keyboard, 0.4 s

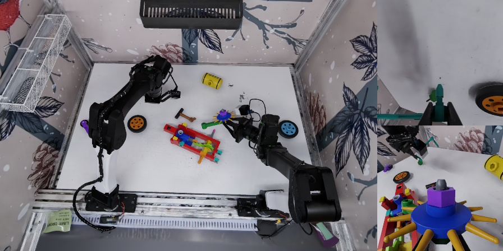R 153 782 413, -73 31 61, 68 23 70, 25. L -171 804 559, -19 93 31, -8 30 -95, 17. Camera 908, -1 89 45, 100 1 0

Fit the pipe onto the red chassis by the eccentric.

R> x25 L> d25 f25 s8 e3 x17
